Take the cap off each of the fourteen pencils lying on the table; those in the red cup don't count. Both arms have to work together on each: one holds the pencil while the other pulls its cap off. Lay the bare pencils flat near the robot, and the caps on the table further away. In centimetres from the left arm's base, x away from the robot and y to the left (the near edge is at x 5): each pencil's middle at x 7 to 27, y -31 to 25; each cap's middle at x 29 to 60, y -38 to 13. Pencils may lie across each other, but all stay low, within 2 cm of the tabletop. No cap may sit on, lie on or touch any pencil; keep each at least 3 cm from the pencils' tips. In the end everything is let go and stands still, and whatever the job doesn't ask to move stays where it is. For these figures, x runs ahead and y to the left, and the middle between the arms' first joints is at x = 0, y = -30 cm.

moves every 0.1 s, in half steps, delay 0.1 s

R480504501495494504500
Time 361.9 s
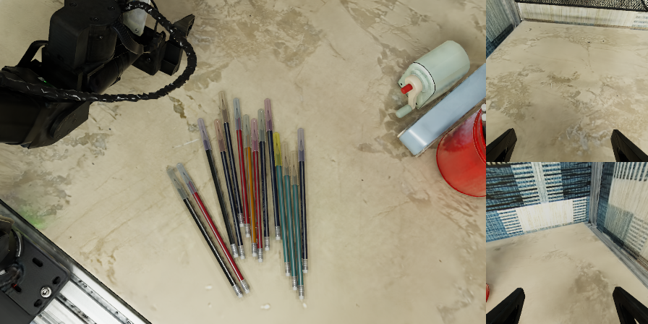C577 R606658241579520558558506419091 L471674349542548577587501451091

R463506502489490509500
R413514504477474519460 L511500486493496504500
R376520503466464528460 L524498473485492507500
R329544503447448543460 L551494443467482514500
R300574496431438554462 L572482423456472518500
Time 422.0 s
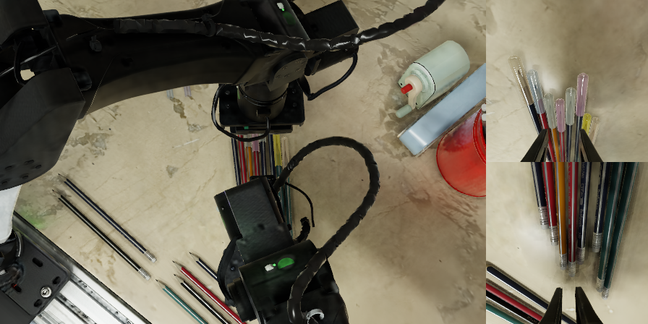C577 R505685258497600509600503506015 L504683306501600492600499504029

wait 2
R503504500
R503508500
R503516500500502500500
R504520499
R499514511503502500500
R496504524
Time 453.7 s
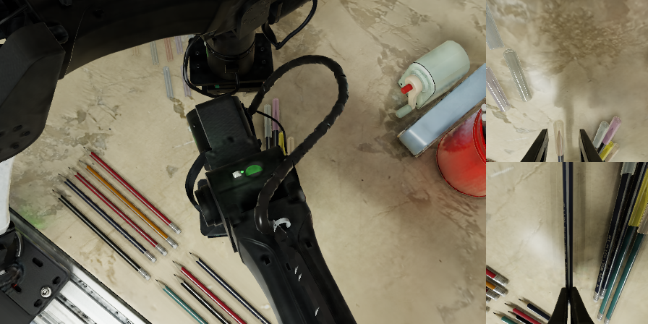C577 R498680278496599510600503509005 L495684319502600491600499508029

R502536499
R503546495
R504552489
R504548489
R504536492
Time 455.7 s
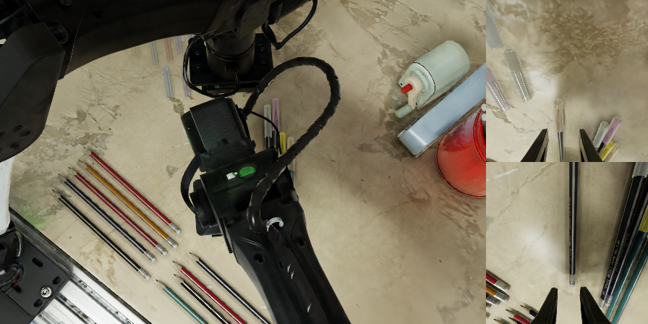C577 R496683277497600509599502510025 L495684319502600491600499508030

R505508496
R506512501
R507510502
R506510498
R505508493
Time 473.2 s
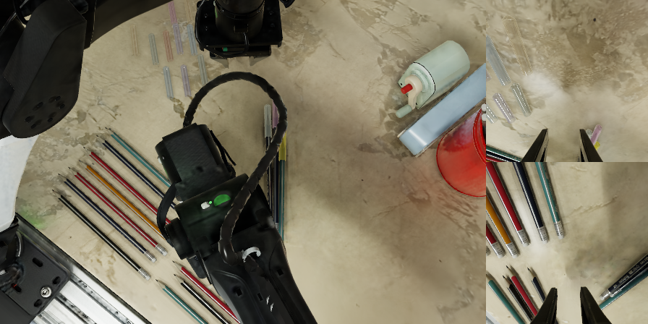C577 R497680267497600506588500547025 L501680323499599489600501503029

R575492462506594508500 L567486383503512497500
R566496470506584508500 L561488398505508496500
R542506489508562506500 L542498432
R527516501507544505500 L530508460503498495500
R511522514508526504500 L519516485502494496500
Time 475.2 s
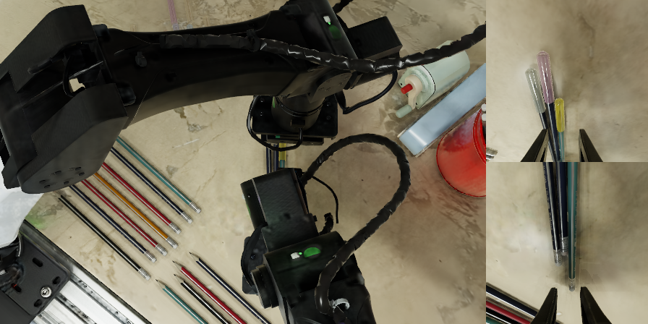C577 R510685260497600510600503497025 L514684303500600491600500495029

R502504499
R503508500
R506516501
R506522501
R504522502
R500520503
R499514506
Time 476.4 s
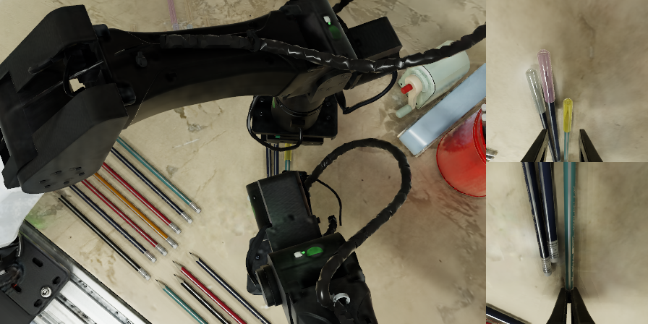C577 R512688260499600509600502495006 L513684303500600491600500495029

R495440494
R494408492
R495396494
R495396497508500504495
R494432499505500503495
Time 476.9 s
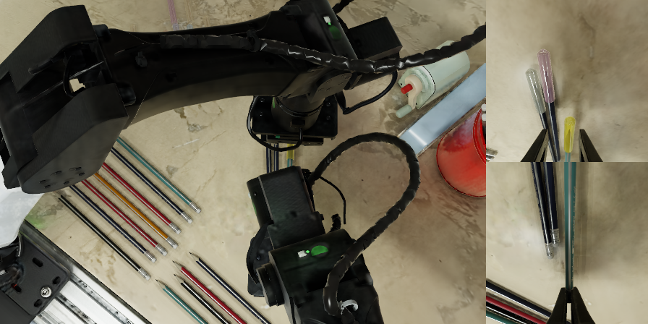C577 R512678260499600509600502495006 L513684303500600491600500495029

R496466498
R495496507
R494514515
R496514517
R495510512
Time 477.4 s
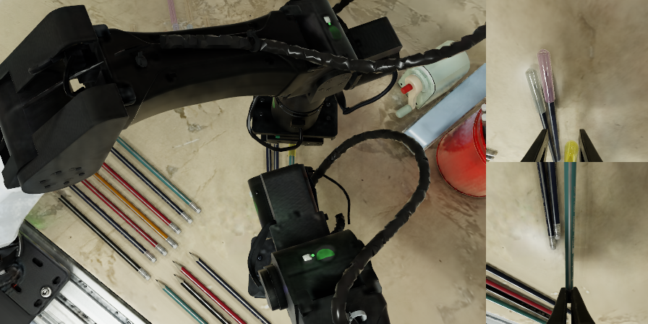C577 R512680260498600508600502494006 L513684303500600491600500495029

R496500508
R497496505
R497496503
R496496501
R497496500
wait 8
R500492503 L500500500500500500471
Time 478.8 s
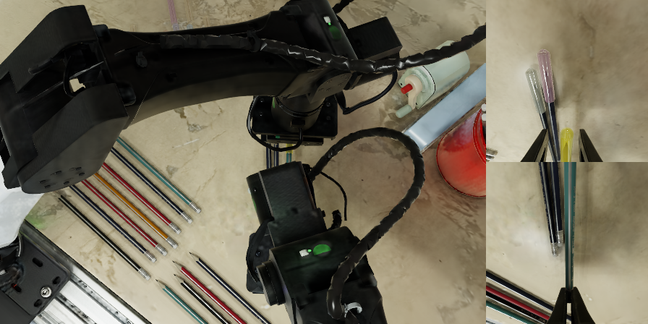C577 R512680260498600509600503495006 L513684303500600491600500495029

R500486503 L500500500500500500471
R500486503 L500500503500500500488
R501486504 L499500506500500500492
R501486504 L502498524500500500492
R501486504 L501498543500500500492
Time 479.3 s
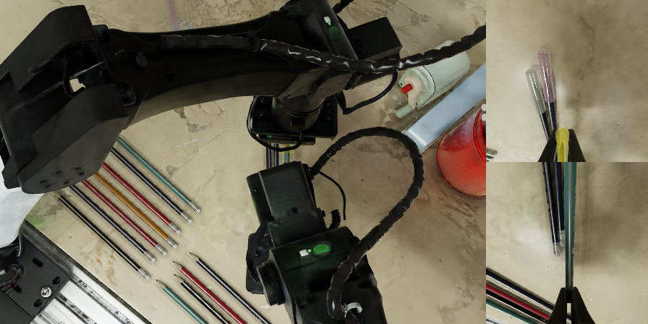C577 R511680260497600508600504496006 L513684303499600491600501495009

R500484497 L506496557
R499482493 L506494573
R501482489504494499495 L491490580502498496492
R501482486506488498495 L475490577500496497492
R503484475507468496495 L450492593502492499492
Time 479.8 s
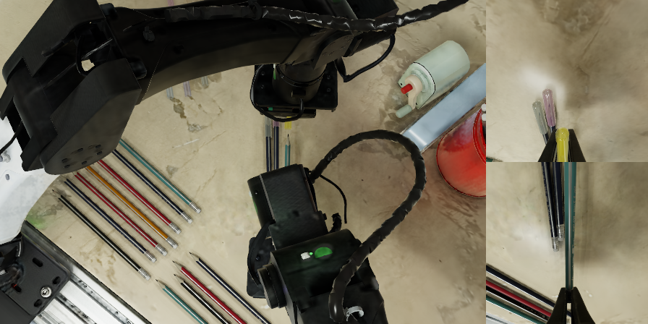C577 R512678258496600508600504499006 L511684316499600490600500498009

R504490463506448495495 L436492612502488499492
R505496449505426491495 L423492633503484497492
R505496447507412489495 L412492645503484497492
R504496445507404489495 L414490645503486497492
R504498448508400491495 L420490643503488495492
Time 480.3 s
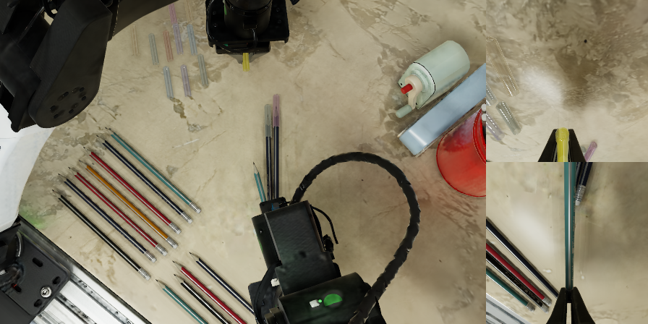C577 R513678247496600508591500542006 L494685342500599490599501513009

R504510455508410491495 L434496619503490495492
R502524462506418492496 L443504598503494497492
R499538477505442493495 L466514559
R498546491505462496495 L485518535
R495544504506478498495 L500518516
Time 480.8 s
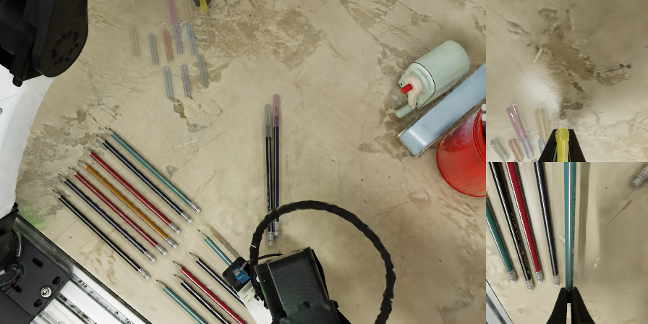C577 R515683239497600508568496573006 L483688357500599489598502518009

R495542509506488501495 L506516513503502495492
R495534509503492500514 L507512515505500496514
R497528505502496499510 L506510513505500496509
R497504503499498498507 L506486513505500496507
R499488498 L506464513505500496500
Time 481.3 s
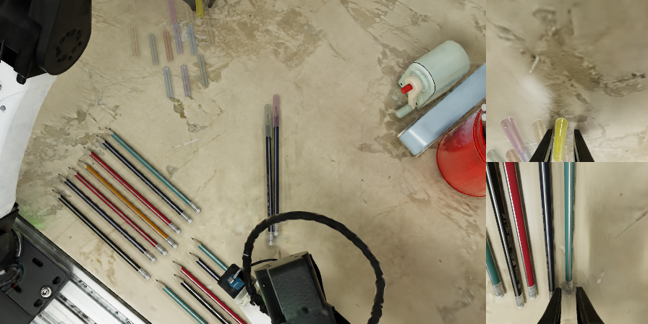C577 R514686241496599511565494576015 L483690357500599489598502518018

R497466503496502498500 L509438505503500495500
R495446509497508500500 L515414496506502495500
R487448529500526503500 L530424457503506495512
R484464537498544504500 L545434422503510495512
R477482547495566507500 L561442382505514493507
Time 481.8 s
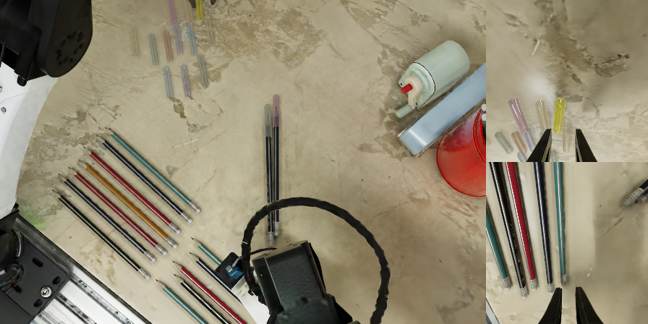C577 R513679245495599513571494570015 L485685351498599487599504514029

R473500556491582508500 L575448364508514491500
R470510561488592507500 L585456363511512488500
R469510564489596509500 L590462370513508484500
R471510560491590508500 L583470390512504483500
R476512553492582506500 L574474404510502484500
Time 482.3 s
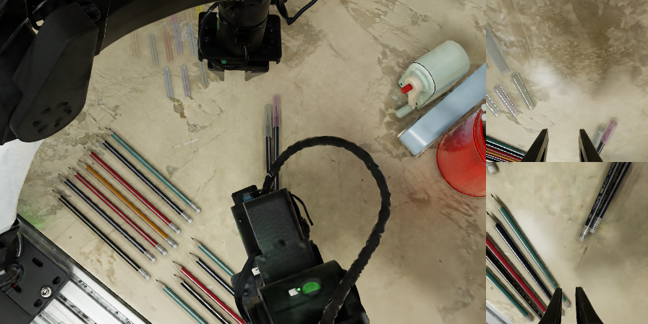C577 R507678260496599513597501524015 L499682317493599487600507497030

R487522534491562505500 L560484443509496482500
R495532519491544502500 L547492469507494484500
R502538509493526501500 L535496495506490485500
R506540511494516499500 L532498507506492485500
R503532510497510500500 L526496510504494486500
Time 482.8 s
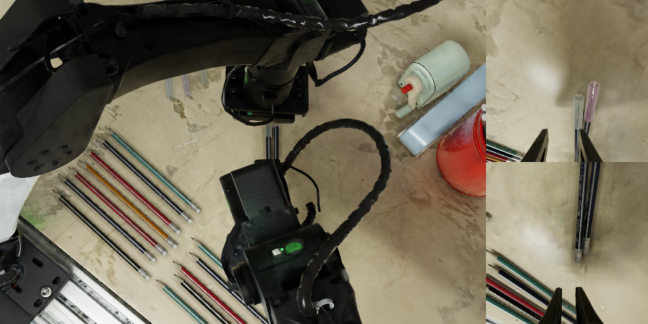C577 R506681262497599510600503504015 L504684310495599489600505497030

R502530509497508500500 L522498508503494487500
R502524506497506500500 L517496504502496490500
R503522503 L517494504502496490500
R503522500 L514492504501496492500
R503520500 L514492504501496492500
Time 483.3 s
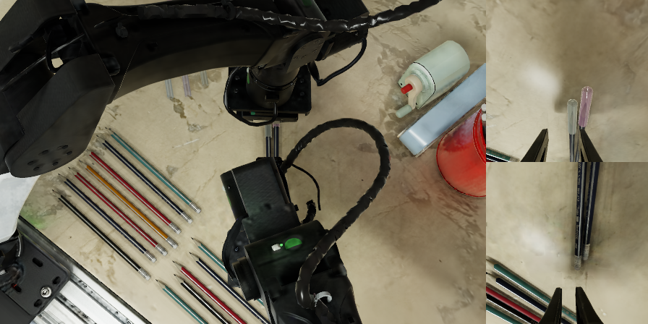C577 R506682263497599511600503503015 L505685310497599490600503498030

R502520499 L514490504501496492500
R502518499 L514490504501496492500
R500510500 L513492503502498493500
L510492502501498494500
L507492502
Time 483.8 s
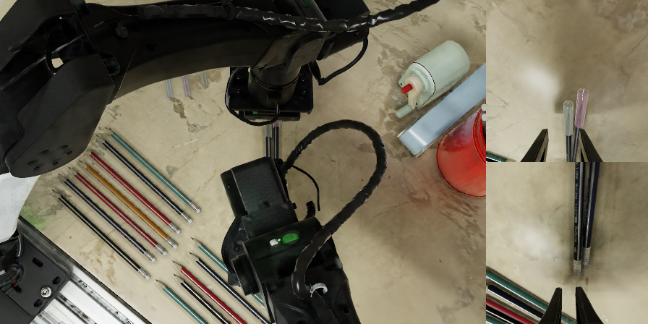C577 R506685263497600509600503501015 L506685311499600491600501499030

L504490502
L501492502
L501492502
L501492502
L501492502
L501492502
L501492502
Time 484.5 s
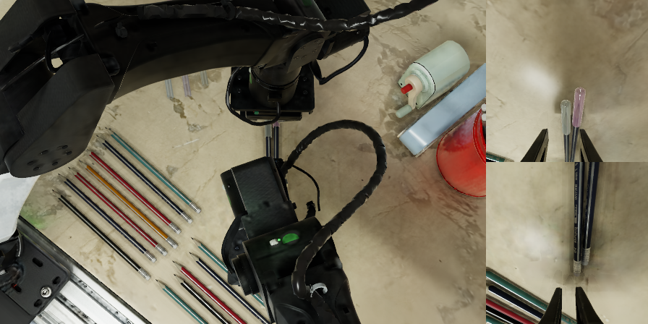C577 R506685263497600509600503501015 L507684311500600491600500499030

L501496502
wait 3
R503504500
R503508500
R506514501
R506520498
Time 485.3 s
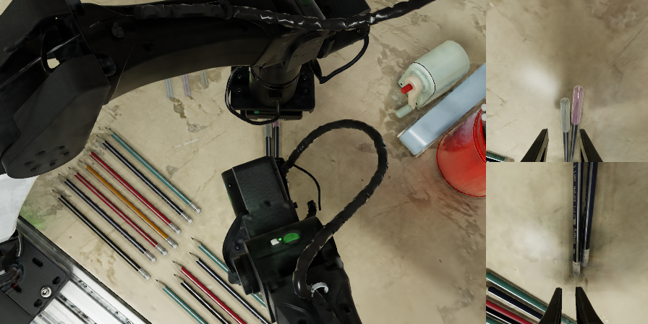C577 R506685264497599510600503500015 L507684311500600491600500499030

R506520495
R505516493
R502510496
R502506496
R501506494
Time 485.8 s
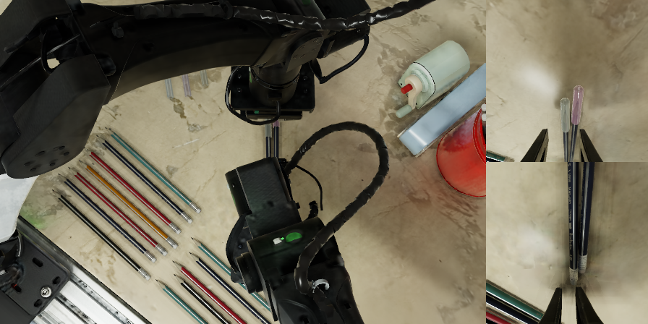C577 R507687264497599510600503500015 L507684311500600491600500499030

R502506493
R502506493
R501504494
R500502497
hold
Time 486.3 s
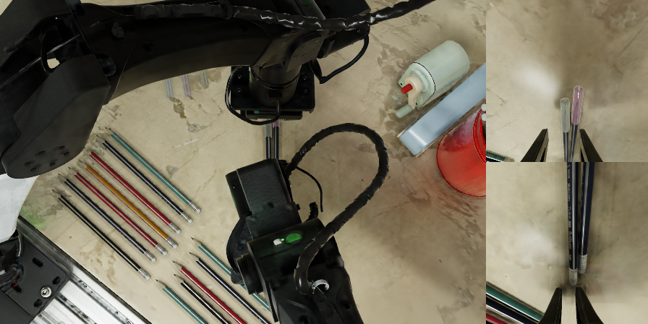C577 R507688264497599510600503500015 L507684311500600491600500499030

hold
R497498515503500500500
R494496531506500501500
R494496543
R495494553507500502500
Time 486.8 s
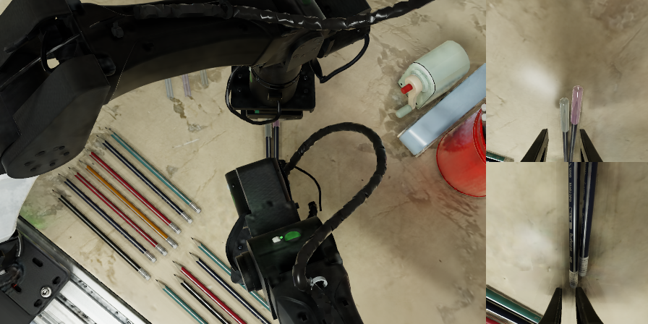C577 R507688265497600509600503501015 L507684311500600491600500499030

R496498542
R499502527
R497502515
R499504514
R499504514503502500485
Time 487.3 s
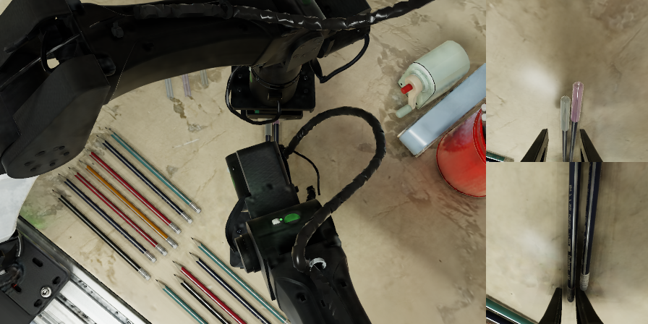C577 R506688269497599511600503501015 L507684311500600491600500499030

R499504514503502500485
R498484510503502500495
R497464505503500500495
R497436497500500500495
R500408490
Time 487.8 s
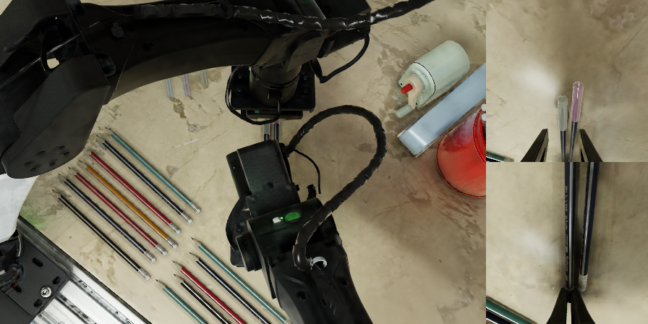C577 R507687269497599510600503501006 L507684311500600491600500499030

R501402486500502500495
R502402483
R502428490
R500456497
R499486506
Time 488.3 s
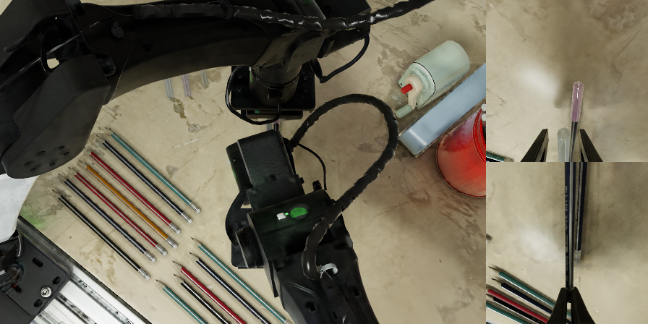C577 R507679267498600508600502501006 L507684311500600491600500499030

R499502514
R499502514
R498504510
R498500504
hold
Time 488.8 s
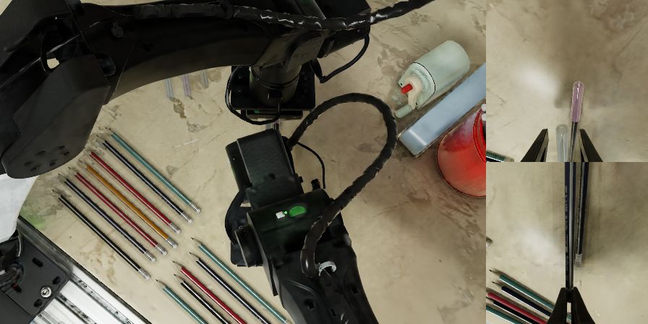C577 R507680269497600509600502501006 L507684311500600491600500499030

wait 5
R500496500
R500496500
R500496500
R500494503
R501494502
R500494503
R498490501 L500500500500500500471
R498484501 L500500500500500500471
